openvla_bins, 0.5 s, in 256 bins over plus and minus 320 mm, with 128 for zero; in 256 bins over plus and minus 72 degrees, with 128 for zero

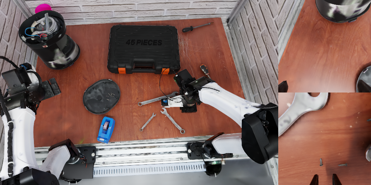R 216 65 846, 2 34 94, -3 -94 34, 19. L -401 -15 741, -21 -20 96, 93 -35 13, 94. Camera 856, 1 -35 -94

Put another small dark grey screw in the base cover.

128 128 128 128 128 128 52 128 128 128 128 128 128 255
